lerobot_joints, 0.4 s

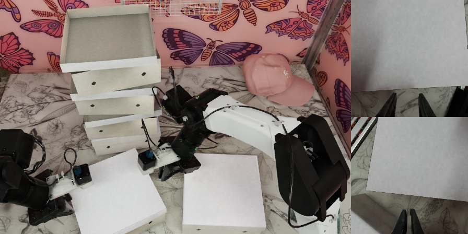R joints 40 116 91 -60 -32 -82, 254 21 105, -28 46 -84, 84 54 2, 8. L joints 1 59 41 -63 22 67, 171 241 115, 16 -38 -91, -93 -37 0, 32. Camera -117 1 803, 62 -1 -78, 0 -100 1
{"right_j1.pos": 39.9, "right_j2.pos": 116.2, "right_j3.pos": 91.2, "right_j4.pos": -60.3, "right_j5.pos": -31.9, "right_j6.pos": -82.2, "right_grip.pos": 9, "left_j1.pos": 0.7, "left_j2.pos": 58.8, "left_j3.pos": 40.8, "left_j4.pos": -63.3, "left_j5.pos": 21.8, "left_j6.pos": 66.9, "left_grip.pos": 34}

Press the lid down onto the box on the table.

{"right_j1.pos": 60.1, "right_j2.pos": 97.8, "right_j3.pos": 71.0, "right_j4.pos": -40.5, "right_j5.pos": 0.0, "right_j6.pos": -74.9, "right_grip.pos": 0, "left_j1.pos": -18.1, "left_j2.pos": 72.6, "left_j3.pos": 50.1, "left_j4.pos": -53.5, "left_j5.pos": -0.1, "left_j6.pos": 59.7, "left_grip.pos": 0}
